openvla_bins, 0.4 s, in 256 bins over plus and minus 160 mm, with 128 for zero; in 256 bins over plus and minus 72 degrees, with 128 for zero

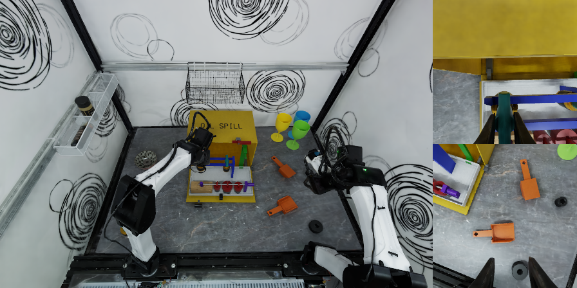R 364 146 754, -18 23 96, 93 -27 24, 39. L -76 68 900, 2 17 98, 100 2 -2, 20. Camera 901, 1 -64 -77

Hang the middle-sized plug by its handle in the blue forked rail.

128 128 128 128 128 128 112 136 128 128 128 128 129 19
